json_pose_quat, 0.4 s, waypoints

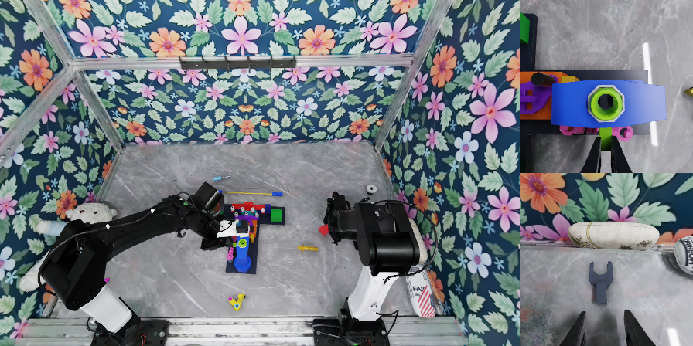R 283 -450 31, 9 -86 -50, -100 -10 -2, 34. L 237 38 83, -4 -50 -87, -100 7 1, 10. Camera -119 -67 883, 62 1 -78, 0 -100 -1
{"right": {"position": [0.283, -0.450, 0.031], "rotation": [0.328, 0.638, -0.586, 0.376], "gripper": 0.034}, "left": {"position": [0.237, 0.038, 0.083], "rotation": [0.193, 0.658, -0.707, 0.174], "gripper": 0.010}}

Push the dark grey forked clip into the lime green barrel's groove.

{"right": {"position": [0.289, -0.462, 0.019], "rotation": [0.328, 0.651, -0.573, 0.375]}, "left": {"rotation": [0.194, 0.658, -0.707, 0.175], "gripper": 0.001}}
